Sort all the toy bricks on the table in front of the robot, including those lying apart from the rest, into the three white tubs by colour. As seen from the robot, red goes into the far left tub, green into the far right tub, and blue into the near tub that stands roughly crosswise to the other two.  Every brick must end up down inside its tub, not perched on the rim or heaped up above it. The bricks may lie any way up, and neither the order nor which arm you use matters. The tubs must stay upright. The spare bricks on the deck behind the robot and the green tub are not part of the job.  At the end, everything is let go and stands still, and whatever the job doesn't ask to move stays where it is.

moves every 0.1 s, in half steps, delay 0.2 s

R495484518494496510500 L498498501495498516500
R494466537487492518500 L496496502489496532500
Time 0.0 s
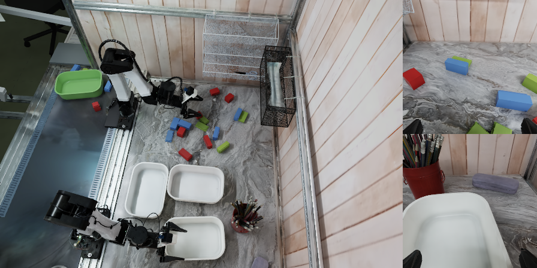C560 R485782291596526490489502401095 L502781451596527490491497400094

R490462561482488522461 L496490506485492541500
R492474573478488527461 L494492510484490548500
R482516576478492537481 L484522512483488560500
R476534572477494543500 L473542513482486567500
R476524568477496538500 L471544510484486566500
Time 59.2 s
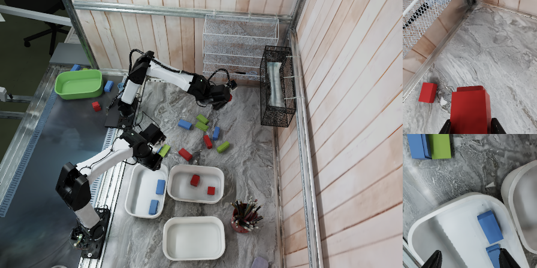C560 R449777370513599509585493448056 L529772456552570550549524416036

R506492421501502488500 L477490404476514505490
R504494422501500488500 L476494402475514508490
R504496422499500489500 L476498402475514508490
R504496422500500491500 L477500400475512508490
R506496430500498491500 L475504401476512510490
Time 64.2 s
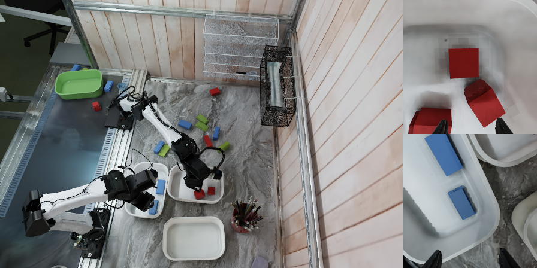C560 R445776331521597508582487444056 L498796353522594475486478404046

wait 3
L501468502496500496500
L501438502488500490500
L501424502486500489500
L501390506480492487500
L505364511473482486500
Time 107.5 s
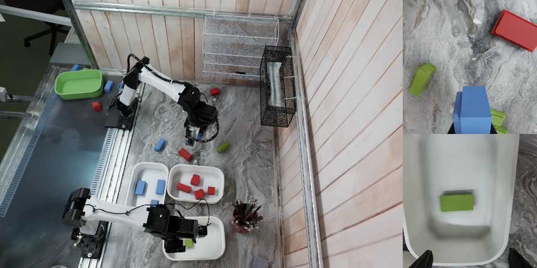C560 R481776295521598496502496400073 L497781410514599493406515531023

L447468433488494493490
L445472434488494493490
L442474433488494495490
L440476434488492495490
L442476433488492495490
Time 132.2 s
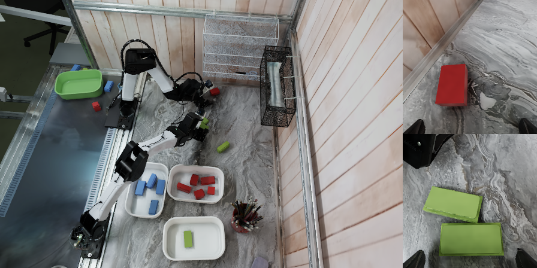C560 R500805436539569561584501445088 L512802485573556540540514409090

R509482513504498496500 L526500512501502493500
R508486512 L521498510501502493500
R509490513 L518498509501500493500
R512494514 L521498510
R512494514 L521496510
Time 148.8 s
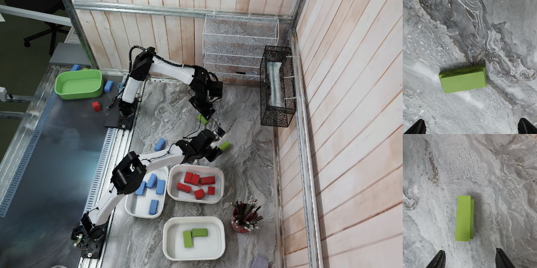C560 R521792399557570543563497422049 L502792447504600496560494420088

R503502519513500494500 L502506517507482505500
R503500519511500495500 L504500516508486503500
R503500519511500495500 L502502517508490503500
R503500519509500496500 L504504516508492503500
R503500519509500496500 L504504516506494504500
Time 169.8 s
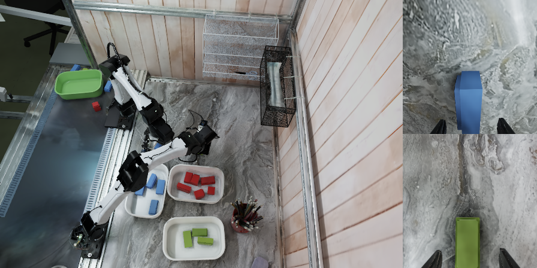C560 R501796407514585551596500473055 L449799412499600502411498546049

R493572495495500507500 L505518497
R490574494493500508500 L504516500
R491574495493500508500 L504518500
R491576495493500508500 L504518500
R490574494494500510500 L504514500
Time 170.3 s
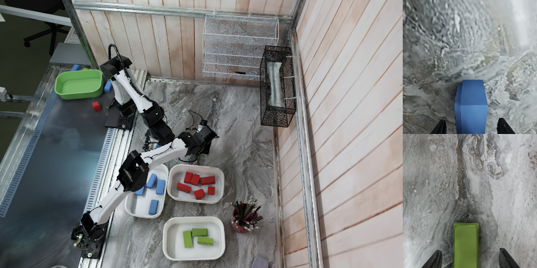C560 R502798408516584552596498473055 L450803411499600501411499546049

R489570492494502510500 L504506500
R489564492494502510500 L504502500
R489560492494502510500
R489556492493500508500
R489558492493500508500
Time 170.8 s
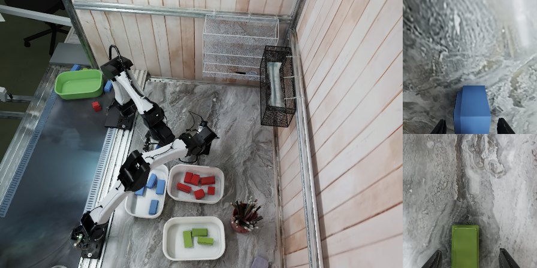C560 R502800408516584552596498473055 L450805411499600501411499546049

R488552493493500508500
R490536494495500507500
R496512497
hold
hold
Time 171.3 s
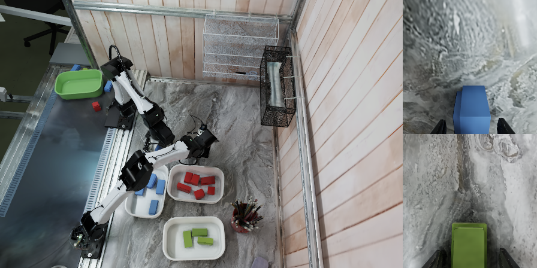C560 R501807407512586549596501474055 L450805411499600501411499546049

R500498500500500500461 L500500500500502500461
R500498500500500500461 L500500500500502500461
R500498500500500500480 L500500500500502500480
R500498500500500500486 L500500500500500500487
R500498500500500500486 L500500500500500500487
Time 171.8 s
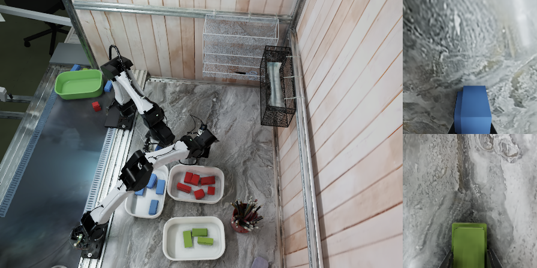C560 R501807407512586550596501474030 L450805411500600501411499546023

R500498500500500500486 L500500500500500500487
R501462497505502493490 L500462496493500495490
R501424497513504487490 L501426493487500487490
R499392489514512484490 L498400479480502483490
R505360482516520483490 L497390466478502482490
R515346477517524480490 L495402449479502486490
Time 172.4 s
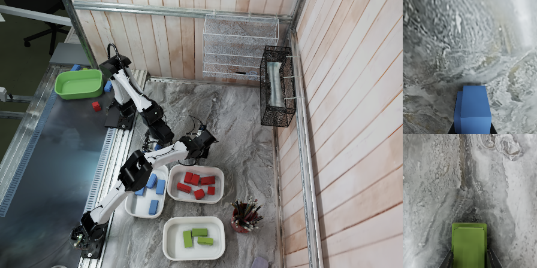C560 R499807406513586550596501473030 L450801411503600498412503547023

R516350465517526480490 L490416440482500491490
R514378446513528485490 L490428431481500494490
R508404431508528489490 L490434425481498494490
R510422417505528493490 L488444417482498495490
R511430410504528494490 L486452413484496499490
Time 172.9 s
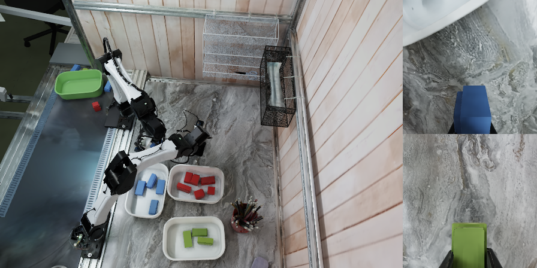C560 R497787401523582552593498462030 L449786401511599487415516550023

R508436409502528495490 L486462409485496501490
R503442407500528496490 L488464408485496501490
R498452405498526496490 L487468406486496503490
R494462402495526498490 L488468403486496503490
R491468402494526501490 L485472402487498502490
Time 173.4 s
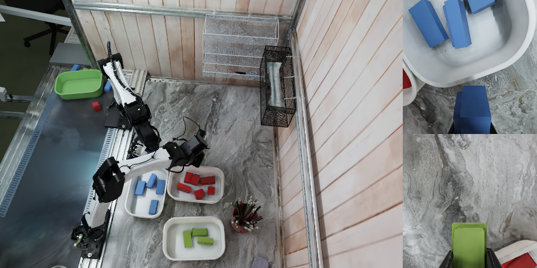C560 R496781384529583547586499448030 L446780385512597480417520551023

R491470402494526501490 L483474403487498502490
R489472401494526501490 L483478403487498502490
R489474401493526499490 L486478404487498502490
R489474401493526499490 L486486404490498503490
R489476401493526499490 L484492405493498504490
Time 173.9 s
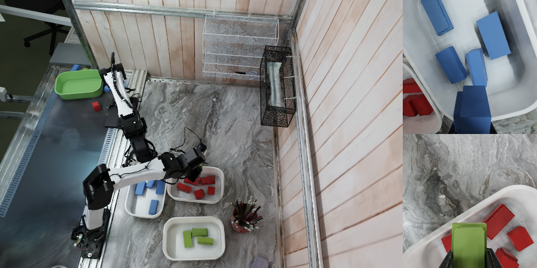C560 R494780366532587538577499436030 L444778367511597476418522552023

R488476399493526499490 L483508412497498504490
R486478400493526499490 L482522419500498504490
R484478401490526498490 L486538436505498506490
R484480401490526498490 L489550445509498505490
R484482401490526498490 L491552460509498505490
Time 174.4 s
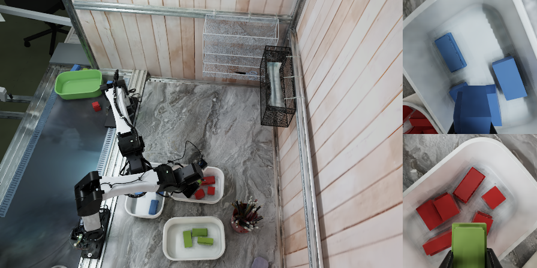C560 R492779348535589528567498425030 L442783351509597477419520554023

R483482399490526498490 L492550470509498505490
R482482400490526498490 L493540481508498503490
R480482401490526498490 L496530482505498502490
R481488402490526498490 L496522484504498503490
R481494402489524501490 L495518485503498501490
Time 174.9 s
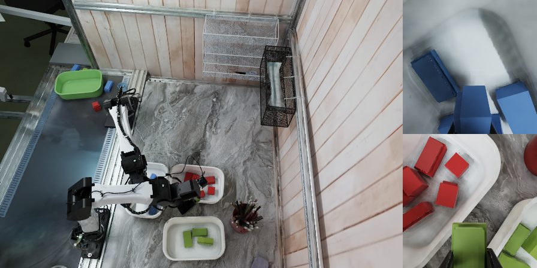C560 R490779330537591518554494416030 L441797346505599487419512557023

R481508407488524504490 L496514487503498501490
R480520410489524505490 L496510487
R481540425489522510490 L496502487
R484550441490520512490 L496494487
R491552455490518512490 L496490487
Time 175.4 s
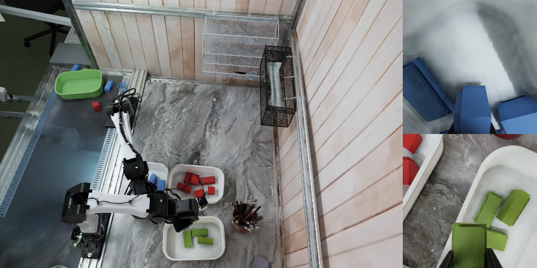C560 R487782313535593507540492409030 L441803346504600492418508557023

R496544469493514508490 L496490487
R497538477495514507490 L496490487
R499530480496514504490 L496490487
R500528482496514504490 L498490487
R498528483496512504490 L499492489
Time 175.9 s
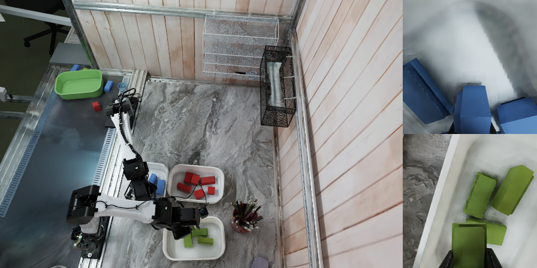C560 R486790307527596502534492406030 L440803346504600492418508557023

R499524485496510504490 L502496495
R497522486496508504490
R497518486496506502490
R498516487496506502490
R498516487496506502490
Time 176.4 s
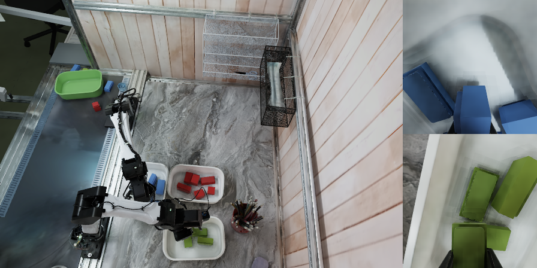C560 R486795307523597500530493405030 L440802344504599490418509556023

R496518488497506504490
R496514488497504504490
R496508488
R497504490497504499514 L500500500503500501514
R499502489497504499511 L500500500501500502511
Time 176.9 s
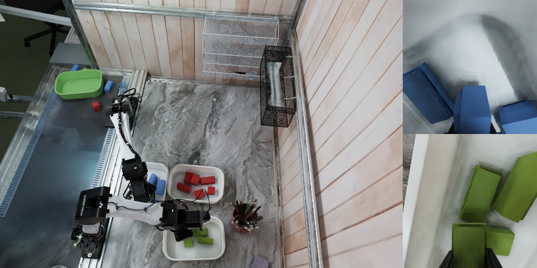C560 R486798306521598500530493405030 L440802344504599490418509556023

R499502489497504499508 L499502503501500502508
R496502488 L498502505
R497502490 L498502505
R496502491 L498502505
R497500495 L498502505
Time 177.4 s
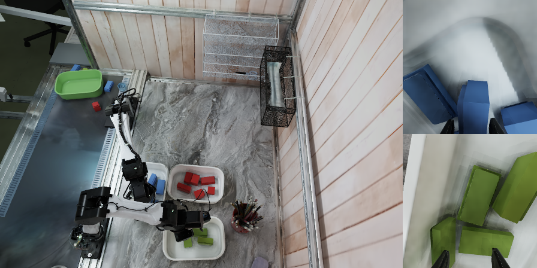C560 R486798306522598499529493405041 L440802343504599490418509556034

L498502505
L498502505
hold
hold
hold
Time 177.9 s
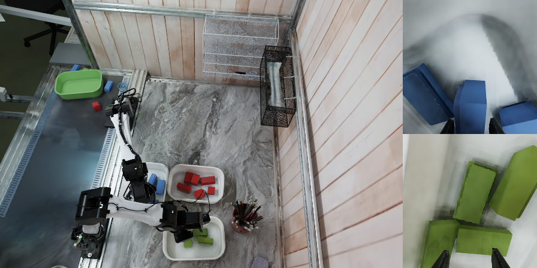C560 R485799305521598498528492404041 L440802344504600491418508556034

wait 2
L499496498
L499496498
R500460500499500489500 L501460497491500495500
R502424499499500480500 L501424497481500494500
R499398498498500483500 L504392498478486495500
R496392496498500492500 L507368492473472495500
R483406488500500504500 L508368498475458499500
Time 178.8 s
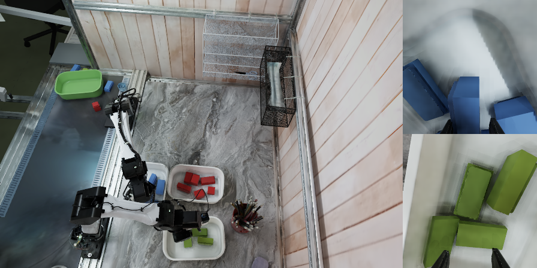C560 R485793305526596498527490404041 L439800346503599490418509556034

R472418480499500512500 L507376510479450504500
R460444477499498516500 L510404520487454504500
R458464483500496513500 L509428522491464504500
R463482489500494513500 L512452521493472504500
R472488494500494509540 L512466519494480501500
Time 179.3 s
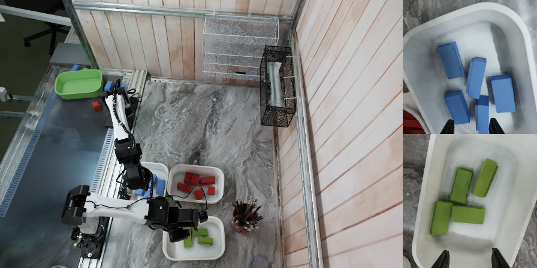C560 R483777301527596497525490404041 L439780347507598480408513536034

R479490495500494504540 L511474517494486501500
R484490495501494502530 L509480518496490500500
R487490497500496500510 L508482512495494498500
R487498500501496502505 L509486509495496498540
R487504502502494504500 L509488509495496498540
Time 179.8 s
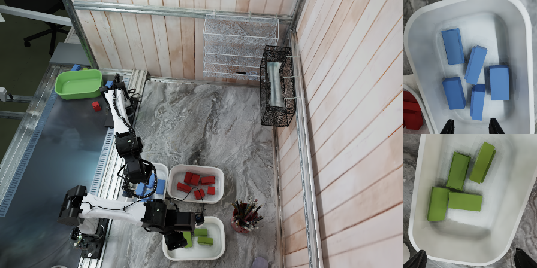C560 R480776299523597496525490404087 L440777352506598481405512527034

R490504503502494504500 L511486504494496496537
R492500502 L510482497492496497518
R493498504 L509478491489498496509
R494498505 L508478489489498496500
R496496504 L508478489489498496500
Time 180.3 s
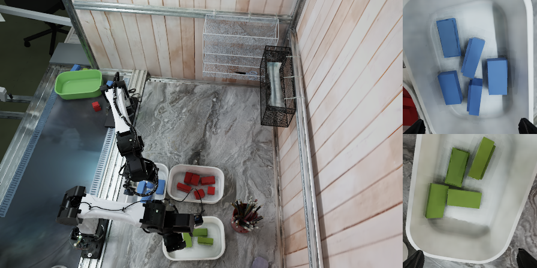C560 R478777298522597496526490404090 L440778354506598484404510527090

R496496504 L510478488491498495500
R496496504 L509482491491498495500
R496496504 L507488492494498496500
R497498504 L506492495
L504498498
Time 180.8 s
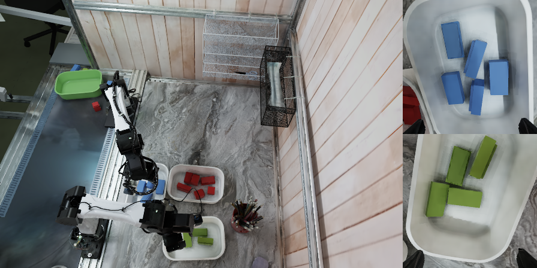C560 R478777298522597496527490404090 L441776354507598480404512526090

hold
hold
hold
hold
hold
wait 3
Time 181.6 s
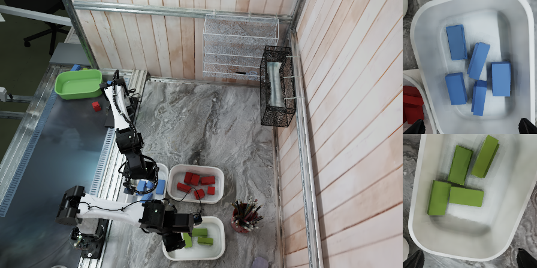C560 R478776299522598497528491404090 L441776353508597479404513525090

hold
hold
hold
hold
hold
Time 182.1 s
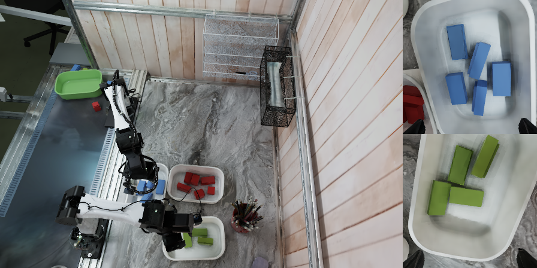C560 R478776299522598497528491404090 L441776353508597479404513525090

done
